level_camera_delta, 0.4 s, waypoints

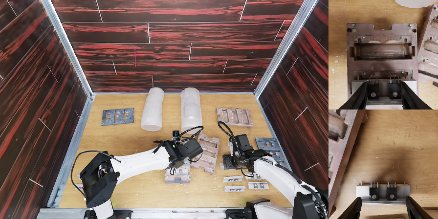R 327 845 343, 0 95 32, 100 -1 3, 62. L 55 776 344, 6 89 46, 100 -7 -1, 44. Camera 890, 0 78 63, 100 1 0

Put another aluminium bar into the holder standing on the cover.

R500504506500500501499 L500501499500500500456
